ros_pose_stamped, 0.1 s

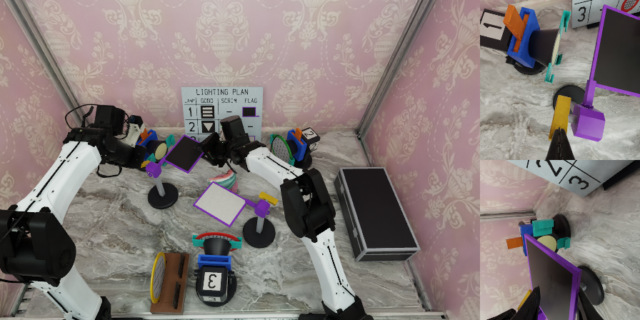R 512 81 146, 40 76 -51, -23 -46 -86, 35. L 428 256 202, 49 -13 -86, -24 -97 1, 0. Camera -127 -39 879, 63 -1 -77, -1 -100 1
right_pose: {position: {x: 0.5118, y: 0.0808, z: 0.1464}, orientation: {x: -0.845, y: 0.204, z: -0.124, w: 0.479}}
right_gripper: {position: 0.0354}
left_pose: {position: {x: 0.4280, y: 0.2557, z: 0.2016}, orientation: {x: 0.958, y: -0.117, z: 0.259, w: 0.034}}
left_gripper: {position: 0.0000}

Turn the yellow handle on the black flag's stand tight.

right_pose: {position: {x: 0.5113, y: 0.0778, z: 0.1543}, orientation: {x: -0.846, y: 0.216, z: -0.121, w: 0.472}}
right_gripper: {position: 0.0343}
left_pose: {position: {x: 0.4310, y: 0.2567, z: 0.2040}, orientation: {x: 0.957, y: -0.113, z: 0.266, w: 0.033}}
